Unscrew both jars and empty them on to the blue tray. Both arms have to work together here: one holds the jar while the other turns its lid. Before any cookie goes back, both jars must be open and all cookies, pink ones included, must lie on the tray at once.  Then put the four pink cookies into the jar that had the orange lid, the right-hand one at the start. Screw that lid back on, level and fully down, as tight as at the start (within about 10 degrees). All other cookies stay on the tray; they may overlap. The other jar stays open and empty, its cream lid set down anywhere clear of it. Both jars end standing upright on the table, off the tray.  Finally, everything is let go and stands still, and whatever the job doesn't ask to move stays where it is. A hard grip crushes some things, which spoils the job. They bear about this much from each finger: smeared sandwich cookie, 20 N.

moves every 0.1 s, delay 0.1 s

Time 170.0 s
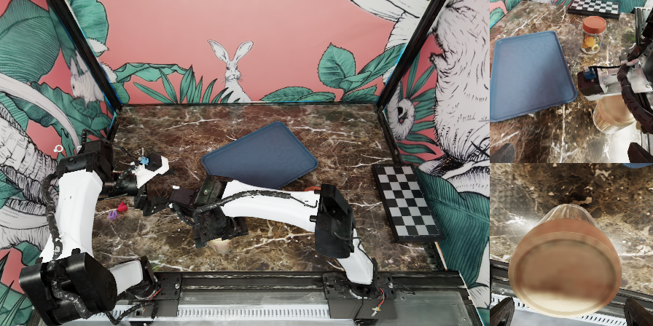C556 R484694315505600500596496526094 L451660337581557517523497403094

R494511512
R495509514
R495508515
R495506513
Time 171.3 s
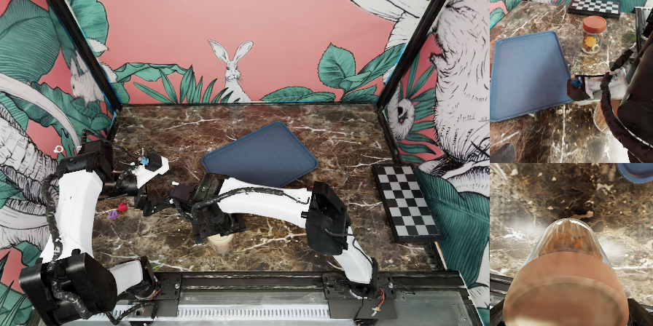C556 R483698319505600499596495526094 L451660337581557517523497403094

R497500504
R498500502
hold
hold
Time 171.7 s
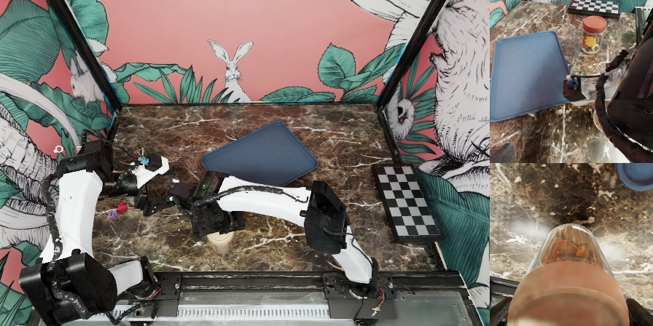C556 R482698321504600500596496526094 L451660337581557517523497403094

hold
hold
R500500500500501499460
R500500500500501499460
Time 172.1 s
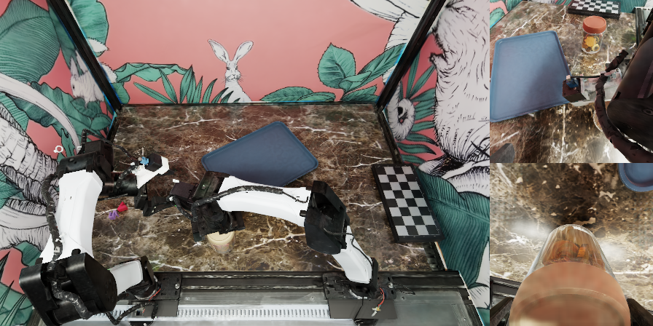C556 R482698321504600500596497526089 L451660337581557517523497403094

R500500500500501499460
R502500499500501499460
R502500499500501499460
R502500499
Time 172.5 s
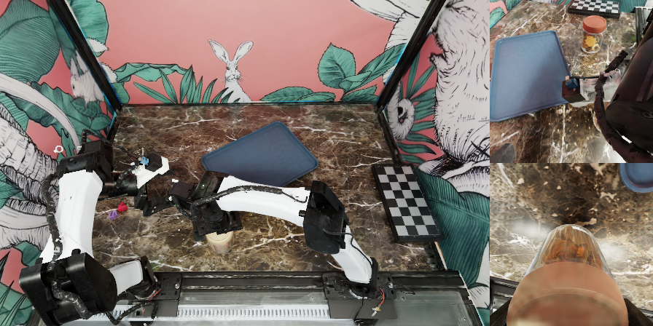C556 R481698321504600500596497526084 L450660337580557517523497403094

hold
R502496499
R502492499
R502481500
R502470501500500501490
R504463507499500506490
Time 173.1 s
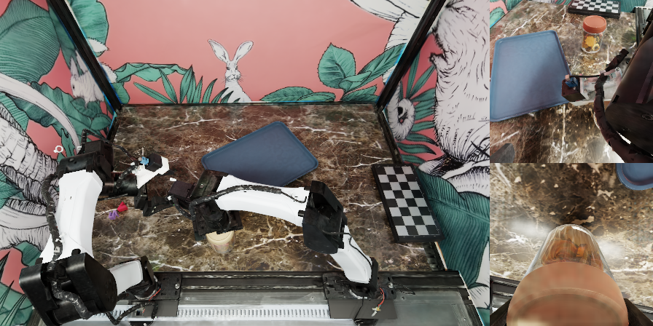C556 R481697321505600499596495526084 L450660337580557517523497403094

R509462510498500510490
R516466518496500516490
R519463523496498523490
R517464526496497529490 L502501501
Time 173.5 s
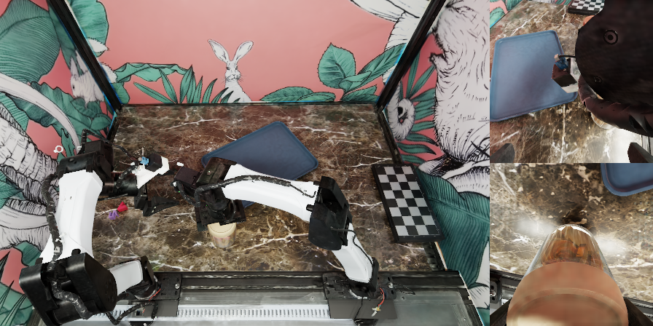C556 R485692325500600495597501523084 L450660337580557517523497403094

R510467528496496534490 L503502501
R505474528496495536490 L511508503
R502478528497494537490 L517512506
R500479528498493538490 L525518510
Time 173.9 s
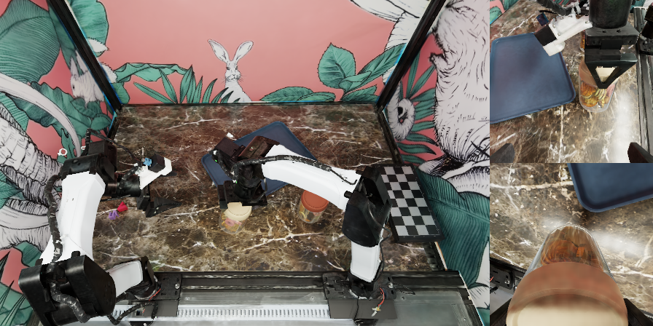C556 R495688335478597489596524516084 L453662337581557515521496402094

R498478527499493538490 L527519516502497501500
R492475518502492532490 L519513518502496501500
R491474515503492530490 L517510521503495500500
R491472512503492529490 L515508522504495500500
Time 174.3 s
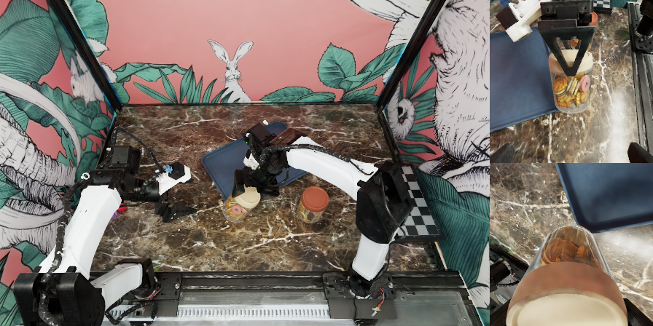C556 R499691344456588484588546512084 L462669336581558511518493402094

R494473511503493528490 L516510519503495500500
R496474511503494525490 L515507517504496500500
R494473509504494523490 L511503517505496500500
R492473505505494521490 L509501516505496499500
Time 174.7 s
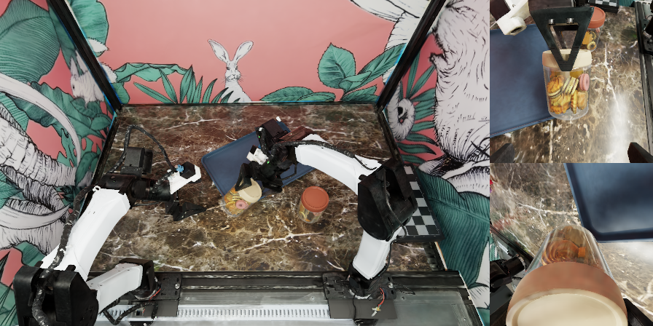C556 R500691348443580481580559511084 L467673338580559512520492402094

R492475503505494520490 L508501514505497499500
R494478503504495518490 L507501513504498499500
R495477503504495517490 L507501512504498500500
R494477503504495516490 L506501511504498500500
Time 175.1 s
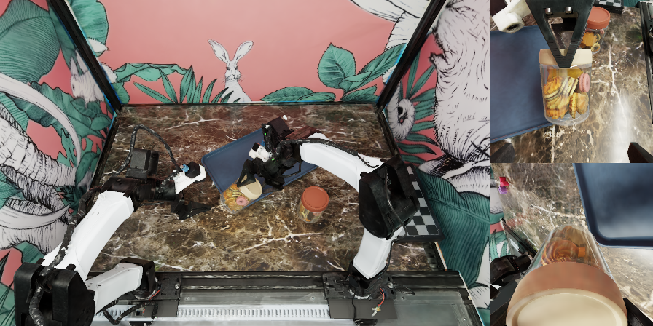C556 R501690350436575480574566511084 L470675340580558514522493403094

R494479502504495515490 L506502510503498500500
R494481501504495515490 L505502510503498500500
R493482500504496513490 L503500510503499500500
R493483499504496512490 L502499509503499500500
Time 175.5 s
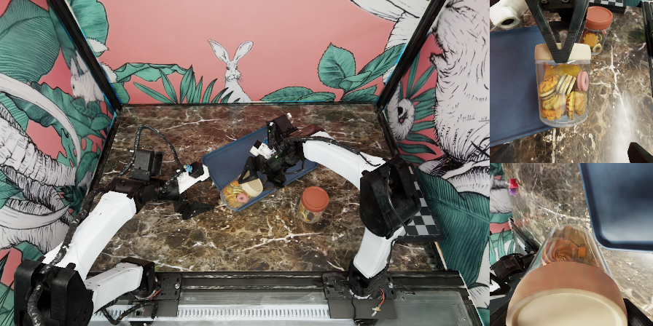C556 R501688352433571480571570511084 L472676341580558514522494403094

R492483498504496511490 L501499508503499500500
R492483498504496511490 L501498508504499500500
R492483498504496510490 L500498507504499500500
R494484498504496509490 L500498507503499500500
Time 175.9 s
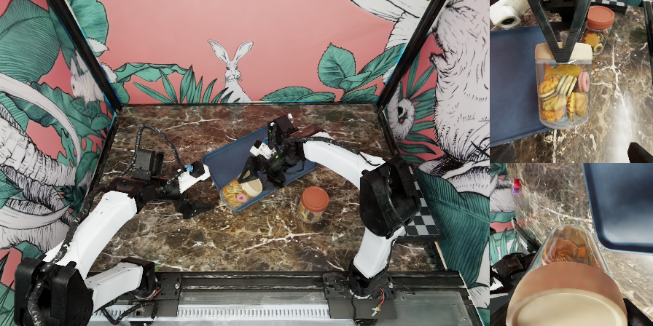C556 R500688352431569480569572512084 L472676341580559515523494403094

R495485498503497507490 L500498505
R497487499503498505490 L500499504
R499491499502499503490 L500499503
R500496500 L500499502
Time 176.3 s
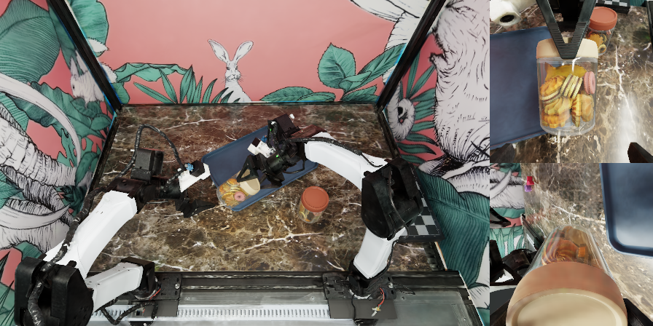C556 R499685351427566479564575515084 L472676342580558516523496403094

hold
R501502500
R501502500
R501502500
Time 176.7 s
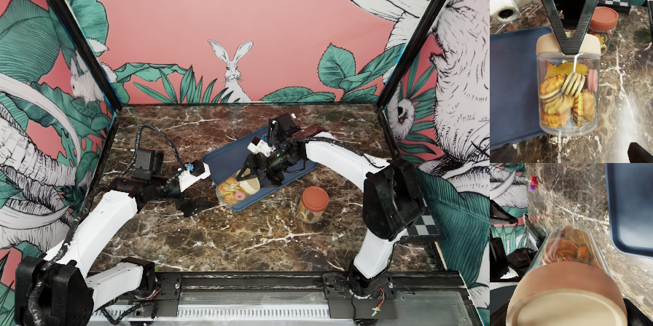C556 R498684351426565480562576517084 L472676343580558517523496403094

R501502500
R501502500
R501502500
R501502500
R500502500
R500502500
R500502500 L505501502
R500502500 L509503503
R500502500 L520508508
L528512511
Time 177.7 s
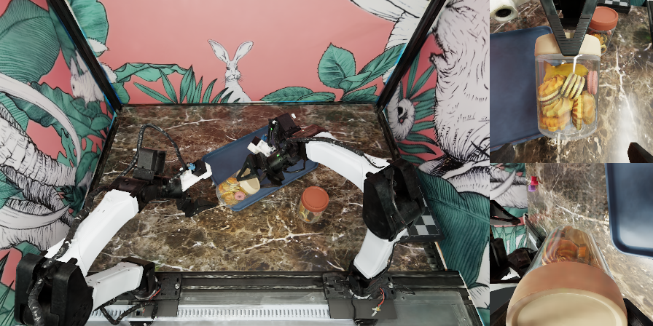C556 R498684351426565480562576517084 L474677343580558516523495403094

L522511510
R500502500 L520512511
L518512511502497499500
L519514510
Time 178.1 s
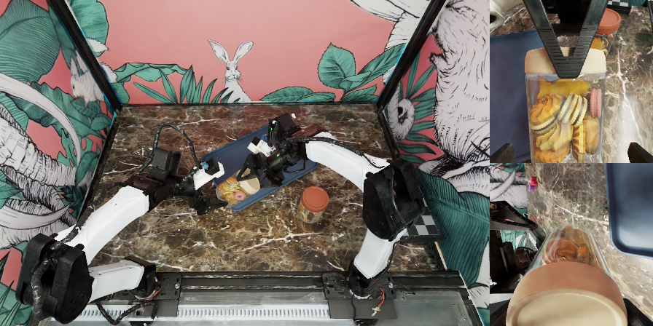C556 R498684352426565480563576517084 L481679345580559515522495402094

L517514507
L510508506
L508507505
L507508504
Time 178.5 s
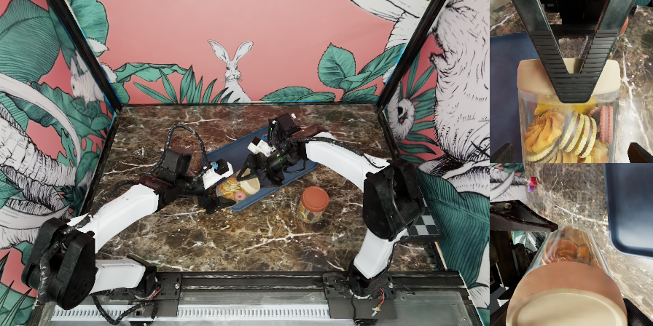C556 R499684352427565480563576517084 L486682347580558516522496403094

L508510502
L508511501
L507510501
L505508501
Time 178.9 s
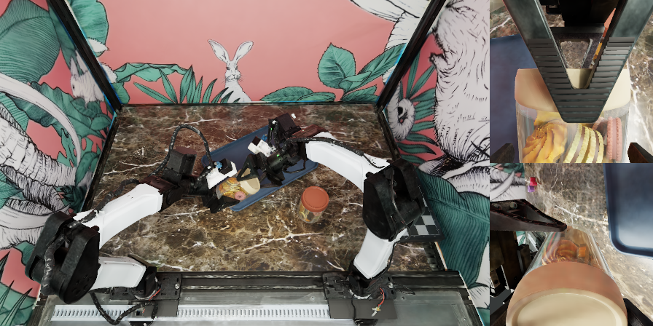C556 R499684352427565480563576516084 L489684348580558516523496403094

L504508501
L504508500
L503507499
L502506498
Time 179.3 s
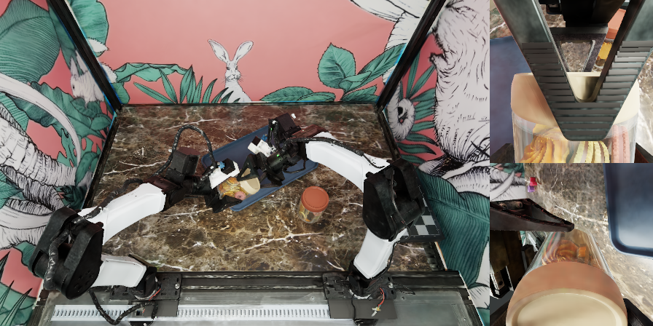C556 R499684352427565480563576516084 L491685349580558517523496403094

L501506498
L500506498
L500506498
L500506497
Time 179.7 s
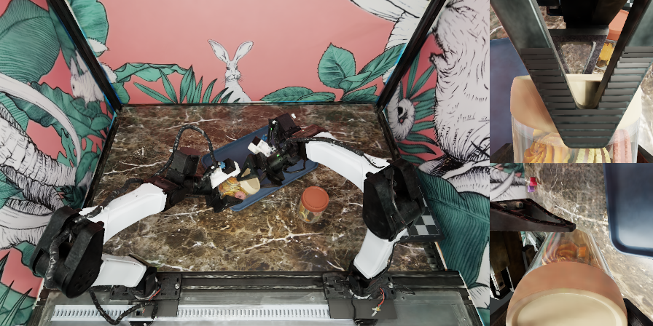C556 R499684352427565480563576516084 L491685349580558517523496403094

L500505498
L500503498
hold
hold
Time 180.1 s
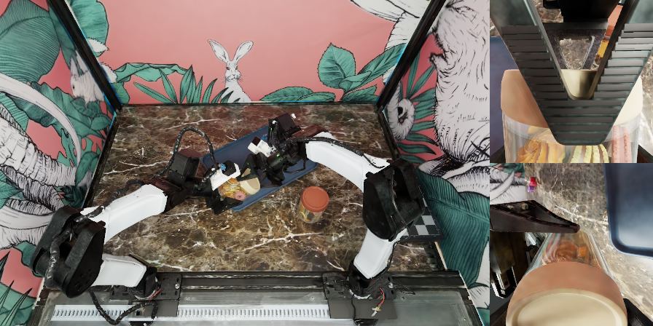C556 R499684352427565480563576516084 L491686349580558517523496403094

hold
hold
L500500500500501500460
L500500500500500500460
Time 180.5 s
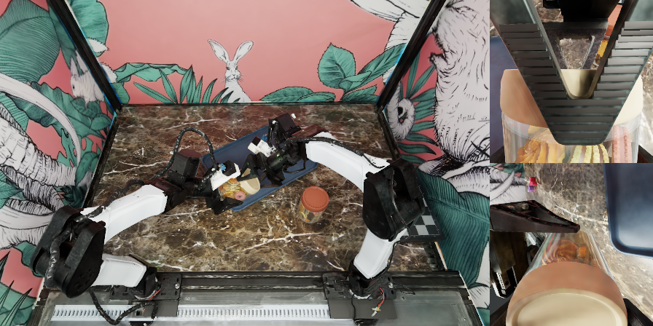C556 R499684352427565480563576516084 L491686349580558517523496403088

L500500500500500500460
L500500500500500500460
L500500500500500500460
hold
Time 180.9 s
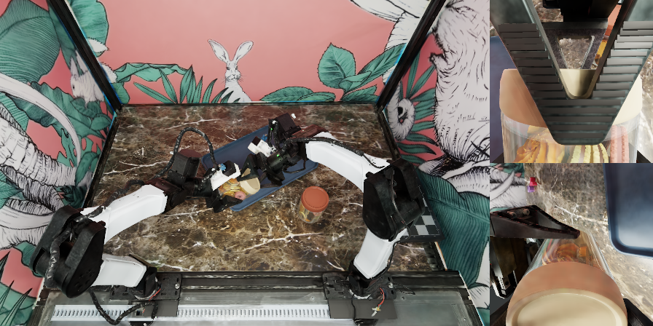C556 R499684352427565480563576516084 L491686349580558517523496403082

hold
R500500500517486505490
R500500500534472510490
R500500500550460514490
R500500500559452516490
R500499499563449517490
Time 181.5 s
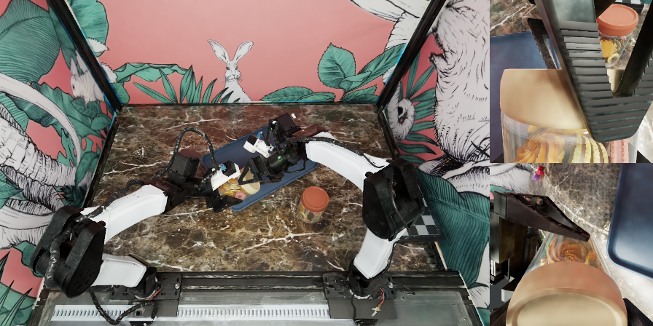C556 R498683353426565481550571549084 L491686349579558517524497403082

R500499499564448518490
R500499500554456515490
R500499500543465512490
R500498499535472510490
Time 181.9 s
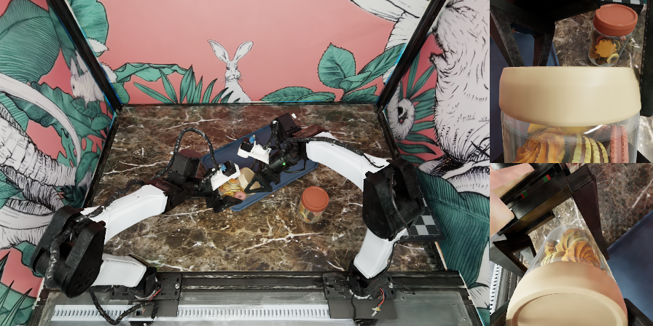C556 R496682354425564483513539591084 L491686349579558517523497403082

R500498499530476509490
R501497499521483506490
R503496500513489504490
R506493500507494502490
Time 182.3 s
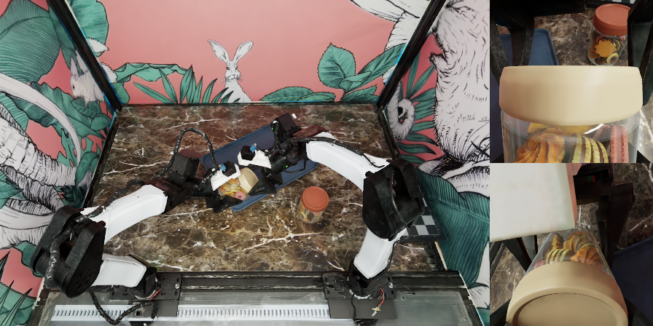C556 R496681353424563484488511599084 L491686349579558517523496403082

R508491500504496502490
R510487501502498501490
R511485501 L500498501
R510484501 L500497501
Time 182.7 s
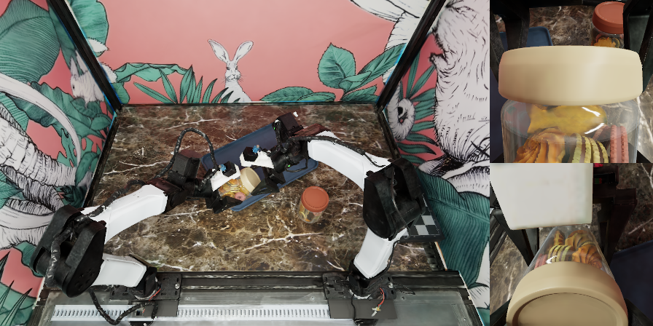C556 R497680354424562483483505598084 L491687348579559516523495403082

R508487500 L501497501
R508487501 L501497501
R508486501 L501497501
R509485501 L501497501
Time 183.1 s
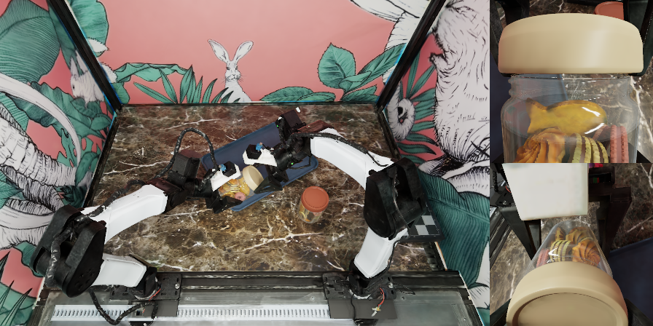C556 R499678354424563483483506598084 L491687348579559516523495403082

R509484500 L501497501
R507486499 L501497501
R504487498 L500497501
R502488498 L501497501
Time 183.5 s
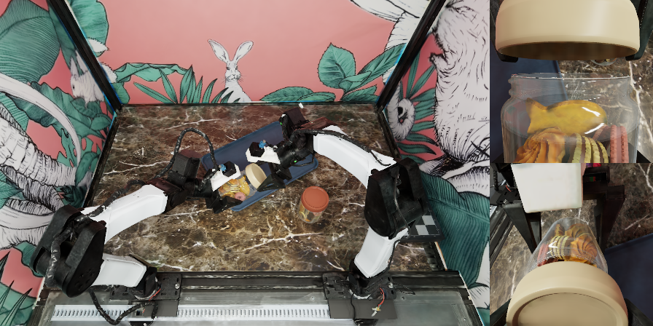C556 R501677355424563483483505598084 L491687348579559516523495403082

R502489498 L501497501
R501489498 L501497501
R501489499 L500498501
R501489499 L500498500
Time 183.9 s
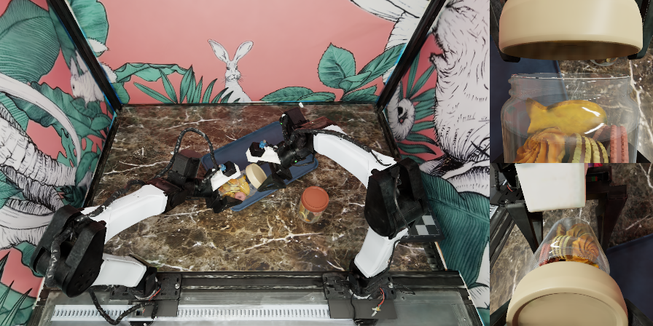C556 R501677355424563483482506598084 L491687348579559516523496403082

R501491499
R501494499
R501498500
hold
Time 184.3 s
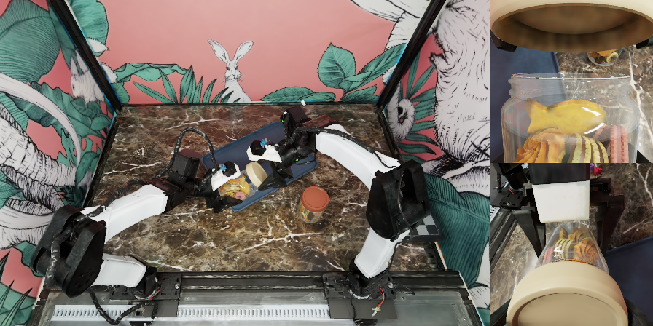C556 R501674354423562483482504598084 L491687348579559517523496403082

hold
hold
hold
hold
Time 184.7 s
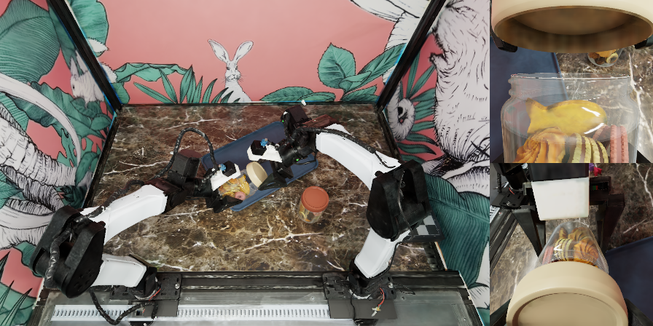C556 R502674354423562484482504598084 L491686348579558517523496403082

hold
R505500501500501499490 L500500500
R511500502499503497490 L500501501
R525498504498507494490 L502501506502500503490
R537496505498510490490 L503502512503499505490
R534496504499509490490 L503503514504498505490
R536499504498509488490 L505506522506496508490
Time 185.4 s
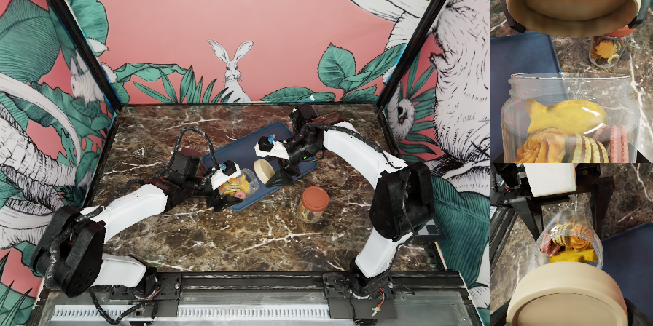C556 R509673357425564488490507599084 L491686350579558518524498403082

R539502505497509486490 L506510528507495511490
R544505507496511485490 L507509535509494513490
R549506510496512484490 L506508541512493515490
R548506509496512484490 L505510542513492516490
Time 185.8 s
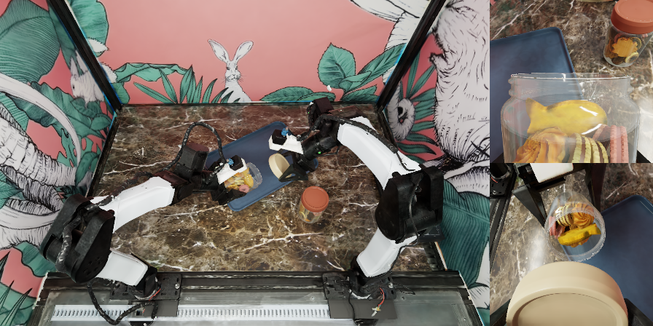C556 R521672361430571495502510600084 L494687356574563524526505404082

R547506509496511483490 L505512542512491517490
R548508510495511483490 L504513542512491518490
R548509510494512483490 L503512543513491518490
R549513510493512483490 L502511544513491518490
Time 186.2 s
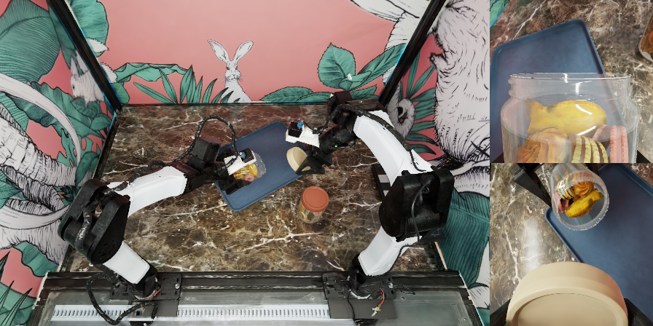C556 R536671366439579503517510598084 L498688367564568535530520407082

R548517510491512483490 L502512544513490518490
R548520510490513483490 L502513544513490519490
R547520510490513483490 L502512542513490518490
R545525509490513483490 L502512544513490519490
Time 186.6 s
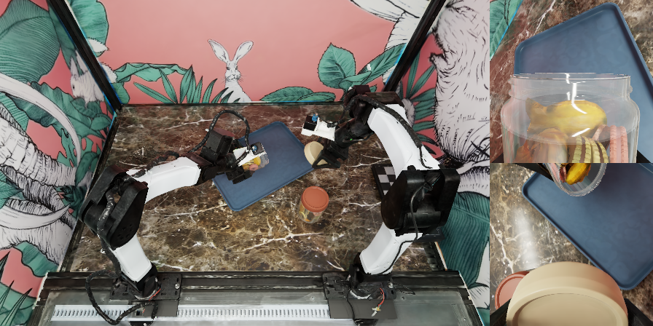C556 R551673371450586508531509595084 L501691379552571547533535412082

R544530509490514482490 L501511546514490519490
R540533507490514483490 L501510544513490518490
R537539507491514484490 L500510542513490518490
R535544507492515484490 L500509541513490519490
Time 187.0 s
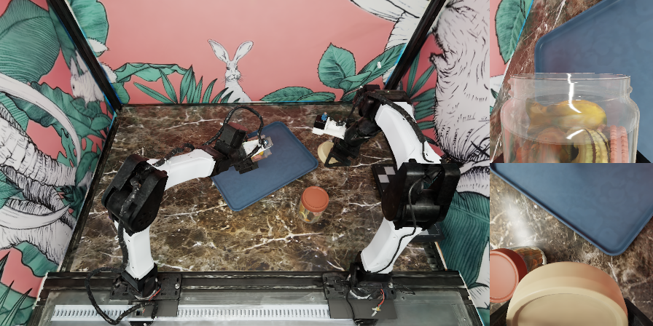C556 R563678375463592509544509589084 L504693391539571559533549419082

R534550506492515484490 L501509541513490519490
R534553507492516483490 L500510541513490519490
R534553509493516483490 L499511540513490519490
R534552509493516483490 L498511540513489519490
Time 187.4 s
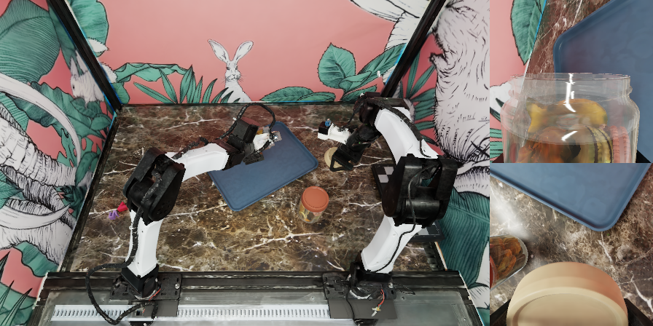C556 R572689376475597508556508582084 L508695402526568569530562427082

R535553509494516483490 L497510536511490520490
R535553507494516483490 L497508532509491521490
R533551506494515484490 L496507526508492521490
R530551505494514485490 L494508518504493524490
